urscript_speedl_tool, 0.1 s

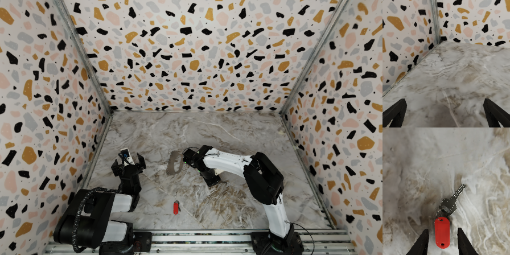R 122 844 379, 33 94 9, 42 -6 -91, 37. L -292 763 448, -39 21 89, 92 6 39, 95. Camera 875, 1 76 64, 100 -2 0

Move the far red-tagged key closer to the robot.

speedl(in_tool([-0.006, 0.014, 0.025, 0.01, 0.00, -0.03]), a=5) # right
rq_move(159) # right
speedl(in_tool([0.000, 0.000, 0.000, 0.00, 0.00, 0.00]), a=5) # left
rq_move(0) # left
